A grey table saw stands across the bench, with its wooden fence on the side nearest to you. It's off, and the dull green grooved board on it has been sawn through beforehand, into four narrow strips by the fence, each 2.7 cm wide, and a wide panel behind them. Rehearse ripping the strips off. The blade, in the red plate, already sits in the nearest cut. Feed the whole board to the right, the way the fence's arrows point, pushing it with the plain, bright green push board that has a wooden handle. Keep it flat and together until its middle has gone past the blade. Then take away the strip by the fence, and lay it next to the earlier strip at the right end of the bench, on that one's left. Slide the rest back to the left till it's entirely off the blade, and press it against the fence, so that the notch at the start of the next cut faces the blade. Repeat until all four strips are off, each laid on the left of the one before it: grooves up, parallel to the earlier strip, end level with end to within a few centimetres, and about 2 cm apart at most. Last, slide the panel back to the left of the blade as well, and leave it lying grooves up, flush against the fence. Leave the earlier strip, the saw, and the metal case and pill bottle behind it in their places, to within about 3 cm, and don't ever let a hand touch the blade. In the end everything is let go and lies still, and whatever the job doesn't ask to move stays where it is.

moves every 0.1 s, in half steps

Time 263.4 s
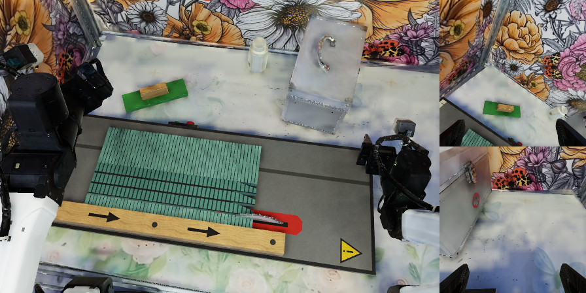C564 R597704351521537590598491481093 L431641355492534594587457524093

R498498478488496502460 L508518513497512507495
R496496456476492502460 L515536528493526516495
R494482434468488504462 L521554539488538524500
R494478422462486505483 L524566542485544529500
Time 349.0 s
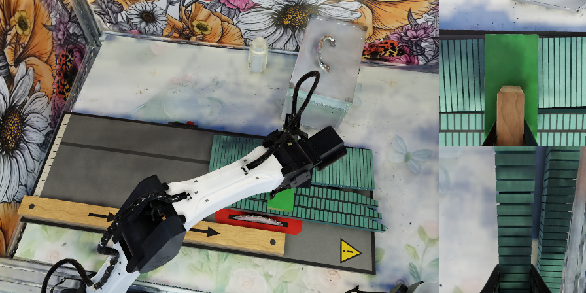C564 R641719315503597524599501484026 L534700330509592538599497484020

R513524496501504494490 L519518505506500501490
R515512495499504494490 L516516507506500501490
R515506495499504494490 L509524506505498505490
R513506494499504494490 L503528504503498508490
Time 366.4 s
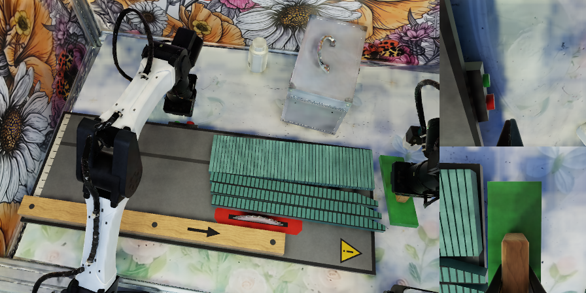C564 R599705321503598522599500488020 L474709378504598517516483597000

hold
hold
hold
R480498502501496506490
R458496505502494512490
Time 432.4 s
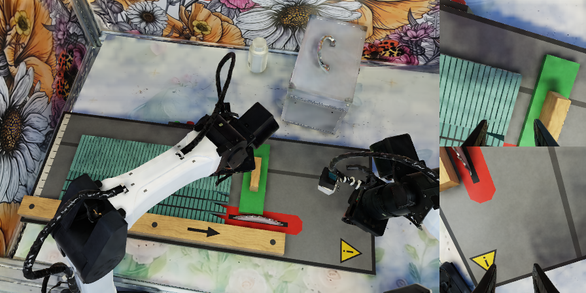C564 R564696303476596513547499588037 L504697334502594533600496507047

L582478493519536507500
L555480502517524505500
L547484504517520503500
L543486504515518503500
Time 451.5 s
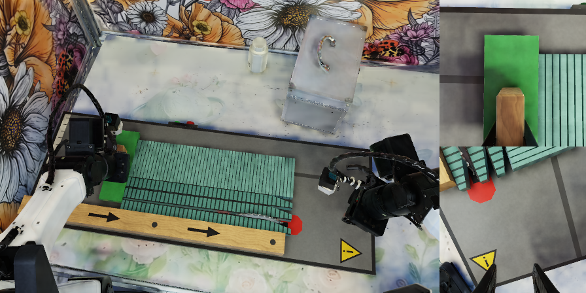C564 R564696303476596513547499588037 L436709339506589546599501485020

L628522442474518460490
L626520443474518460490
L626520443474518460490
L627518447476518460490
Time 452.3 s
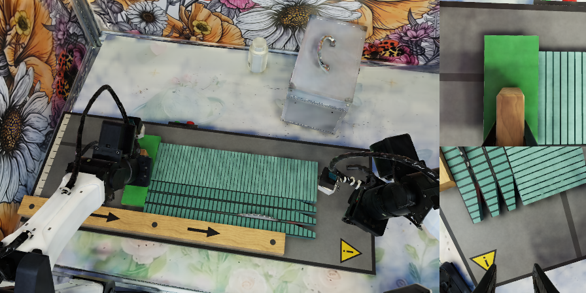C564 R564696303476596513547499588037 L450709337509589544599498485020

L625506459479518461490
L625506461478518459490
L625504463478520457490
L626502465478520455490
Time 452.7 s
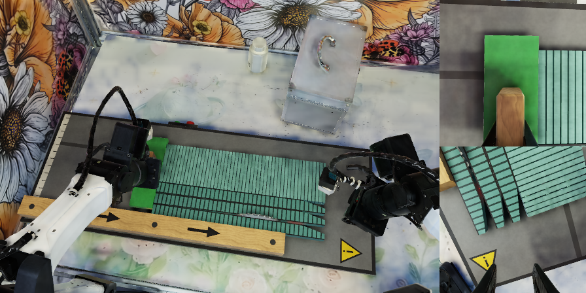C564 R564696303476596513547499588037 L454709335509590543599497485020

L626500467480520455490
L618500469480520457490
L613498472480520457490
L584502481486516470490
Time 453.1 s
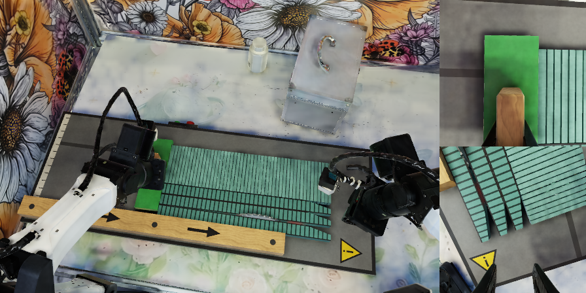C564 R564696303476596513547499588037 L457710334510590542599496486020

L565504486490510479490
L561504487491510483490
L549506489492508489490
L539506491492504491490
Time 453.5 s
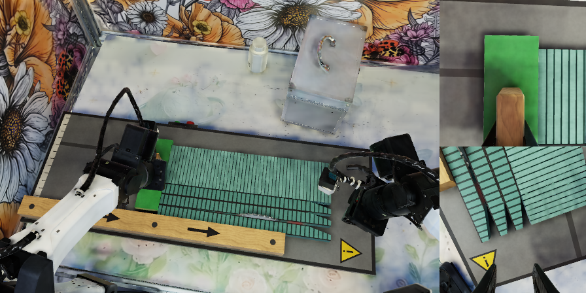C564 R564696303476596513547499588037 L457710334508590543599498486020

L531506492493502495490
L525508493495502497490
L519508494495500497490
L513506496496500499490
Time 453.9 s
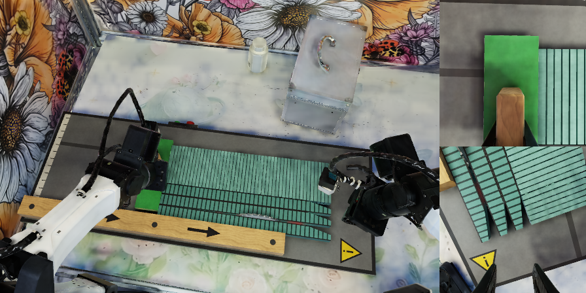C564 R564696303476596513547499588037 L457710334506590544599500486020

L508504497496498499490
L504504497496498501490
L502504498
L502504498
L502504498
L502502498
L502502498
L502502498
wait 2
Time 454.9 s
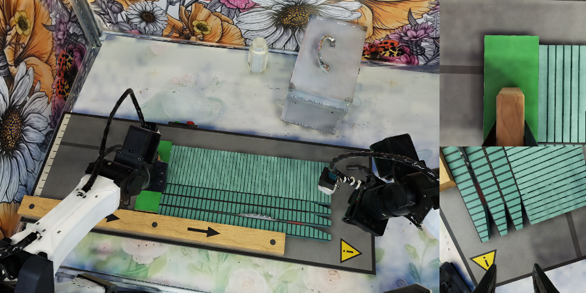C564 R564696303476596513547499588037 L457710333505590542599500486020

L503500504
L503498506
L503498506
L503498506
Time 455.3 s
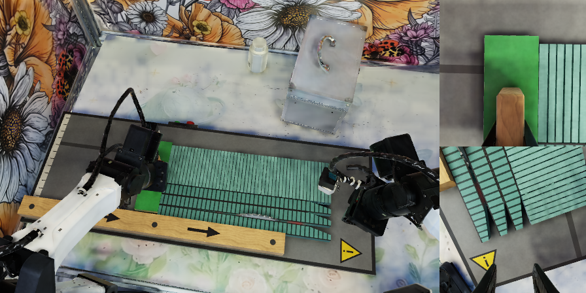C564 R564696303476596513547499588037 L457710333505591541599501486020

L503498504
L503498504
R482506499500494498500 L501498508
R463512497497486496500 L500500510
R440514493499476496500 L500500510
R427514491499472496500 L500500510
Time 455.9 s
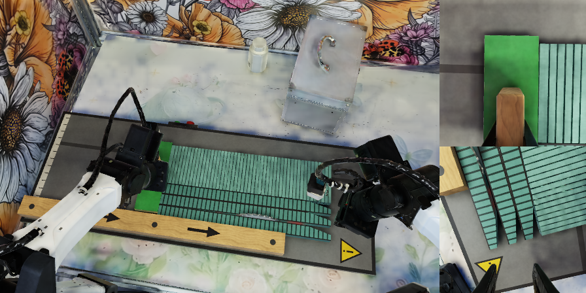C564 R558697301476597509538500592037 L457710333505591541599501486020

R421510492504470497500 L500498510
R424506495504472497500 L500498510
R442500502506480499500 L500498510
R454508506506486501500 L500498510
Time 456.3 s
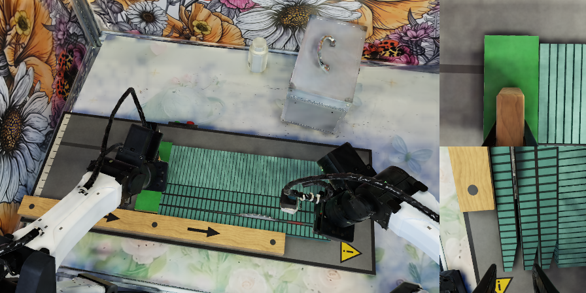C564 R547699298476597505522500598037 L457711333505591541599501486020

R466516504504490499500 L502498510
R470522501502492500500 L502498510
R475526498502492498500 L503498508
R481526497502494498500 L503498508
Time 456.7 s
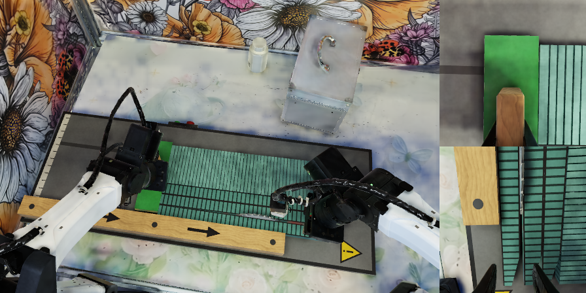C564 R542701298476597505517499599037 L457711334505591541599500487020

R489520498 L503498506
R496520499 L501496504
R500522500
R502526498
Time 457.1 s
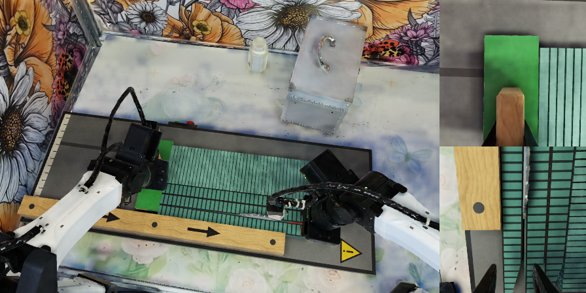C564 R541704298476597505515499599037 L457711334505591542599500487020

R501528496497500496500
R500524498
R500518498
R500512498
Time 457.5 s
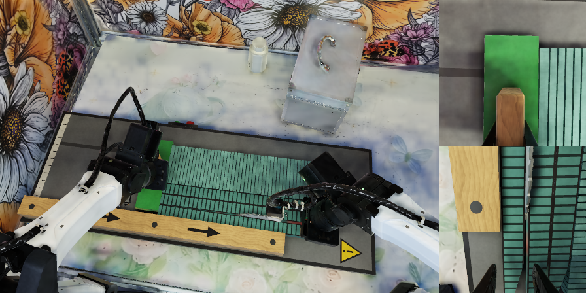C564 R542706298476597504515500599037 L457711334505591542599500487020

R500510498
R500510498
R500510498
R502508498
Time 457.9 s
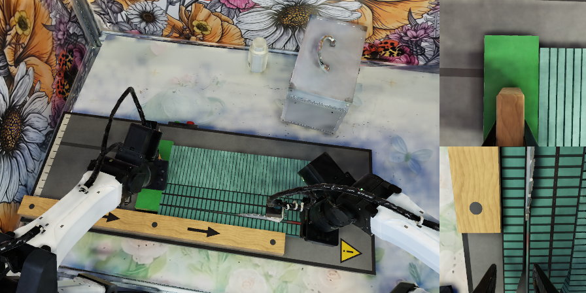C564 R541706298476597504515500599037 L457711334505591542599500487020

R502506498
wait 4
L518498497499504494490
L536496496499506486490
L552494495498508478490
L570490494499512472490
L580488492498512466490
L590486490497512462490
L599484488496512458490
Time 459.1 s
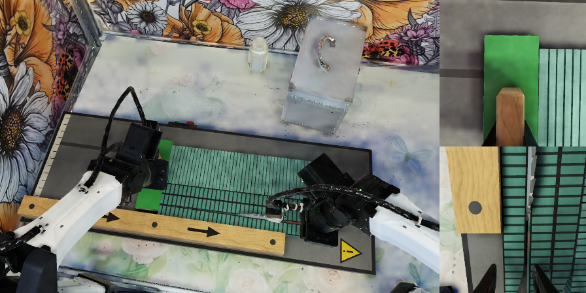C564 R542707297477597504515500599037 L457710335506591542599500486020

L609482484496512454490
L615482483495510452490
L615482483494510454490
L617482483494510454490
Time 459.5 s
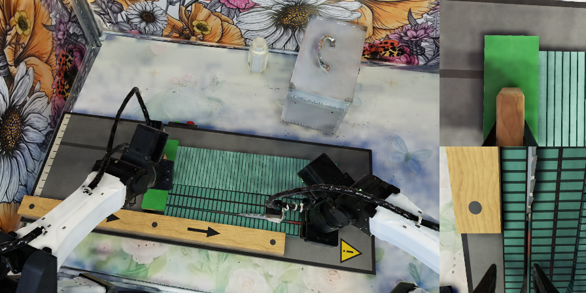C564 R542707297477597504515500599037 L461710334508590543599497487020

L619482483494510456490
L617484483494508456490
L617486483493508459490
L615488483493508461490
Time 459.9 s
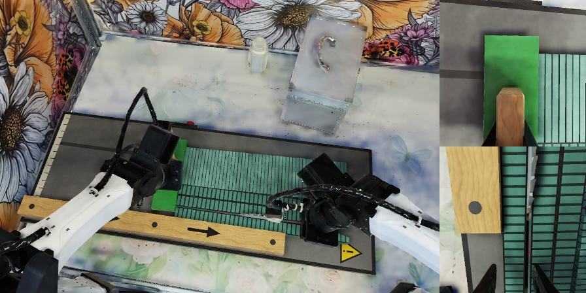C564 R542707297477597504515500599037 L467709334511589543599494488020

L613486484493508461490
L609488484493508463490
L603488486494508465490
L601488486494508465490
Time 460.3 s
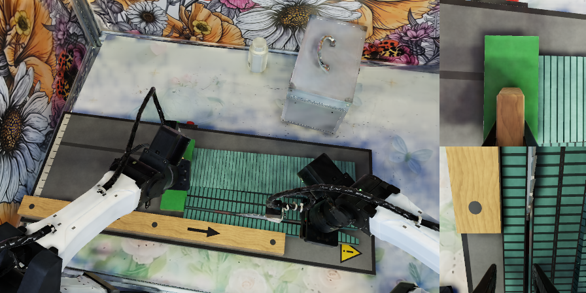C564 R542707297477597504515500599037 L472708333512589543599492489020

L601488484494508465490
L601488484494508465490
L603488484494510465490
L603488484494510465490
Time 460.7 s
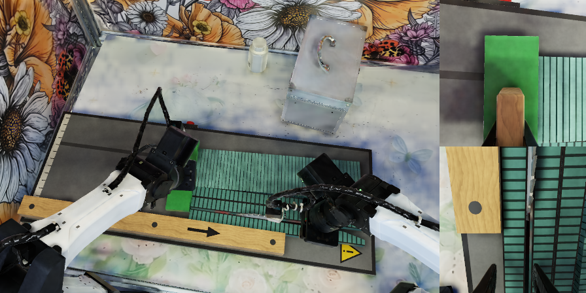C564 R542707297477597504515500599037 L475708333512589543599491490020

L605488483496510464490
L607488483496510464490
L607488483496510464490
L611488482494510465490
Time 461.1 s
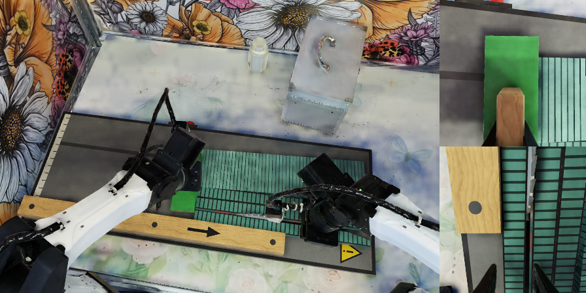C564 R542707297477597504515500599037 L481707332517588544599487488020

L611488482494510465490
L569498486494504479490
L517516491493494497490
L494530491491492508490
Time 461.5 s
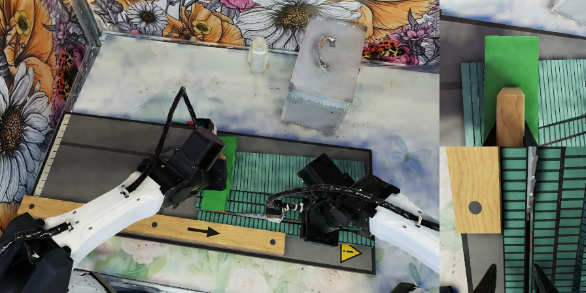C564 R542707297477597504515500599037 L496702331535583542594470482020

L492530489492492512490
L494526489494494511490
L494522491496496511490
L490522492496496513490
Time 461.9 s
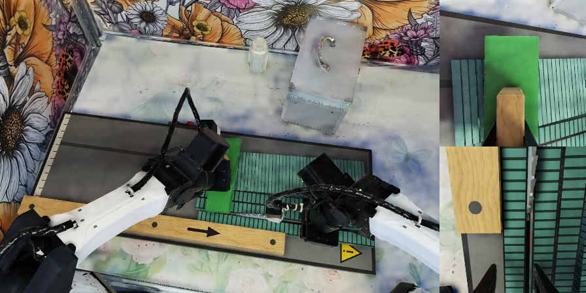C564 R542707297477597504515500599037 L498703330536584541593468483020

L491524494496494513490
L491524494496494513490
L491526494497494515490
L489526494497494515490
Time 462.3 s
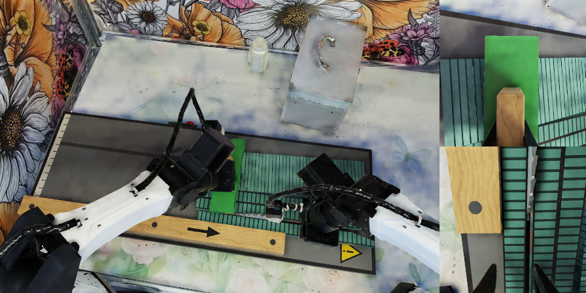C564 R542707297477597504515500599037 L501702330537584541593467483020

L487524494497494515490
L481524495499494514490
L477526496499494516490
L447538499497488531490
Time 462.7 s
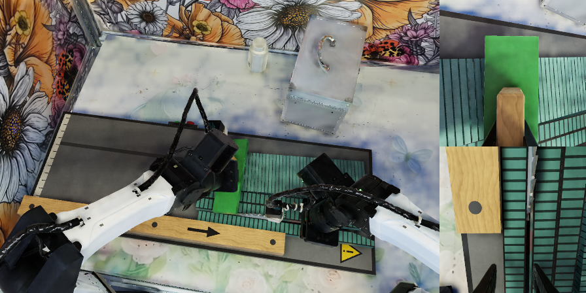C564 R542707297477597504515500599037 L502702330537583541593467482020

L419550500498482545490
L394556499498480555490
L385558492496480560490
L392552489496484556490
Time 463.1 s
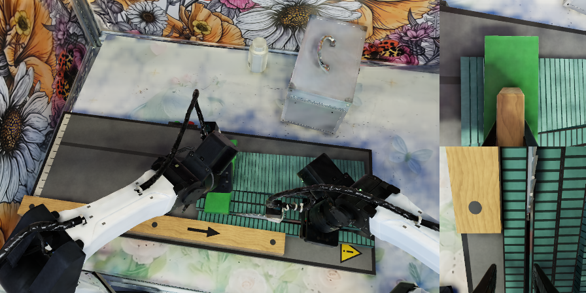C564 R542707297477597504515500599037 L496705330524587543597479488020

L397540494495488550490
L402532499496490543490
L404528499495492540490
L412524498495494538490
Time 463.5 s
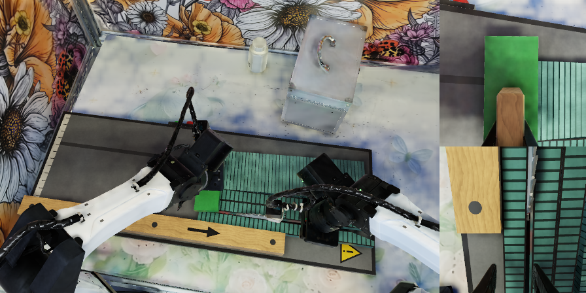C564 R542707297477597504515500599037 L490706332516588544599486491020

L424522493494496536490
L430512494495498531490
L433498500495498527490
L439498499496498525490
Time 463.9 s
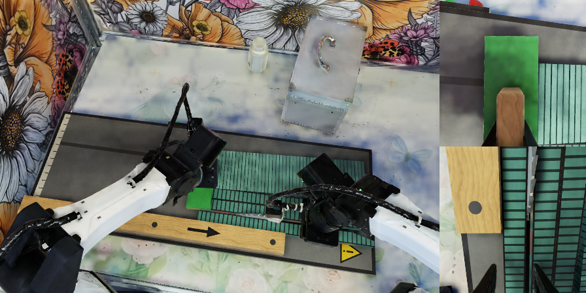C564 R542707297477597504515500599037 L486705334512589543599490492020

L446502493496498523490
L454510484496498523490
L454512480494498523490
L456512481496498523490
